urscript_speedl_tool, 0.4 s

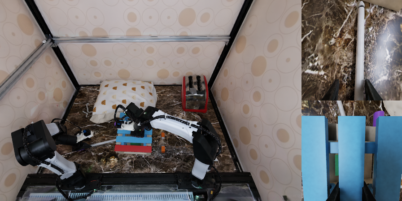R -89 716 376, -33 93 19, 3 -19 98, 32. L -381 837 359, 60 78 19, 31 0 -95, 40. Camera 866, 0 76 64, 100 0 0

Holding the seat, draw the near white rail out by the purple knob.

speedl(in_tool([0.000, 0.000, 0.000, 0.00, 0.00, 0.00]), a=5) # right
rq_move(181) # right
speedl(in_tool([0.002, -0.001, -0.001, 0.00, 0.00, 0.00]), a=5) # left
rq_move(147) # left
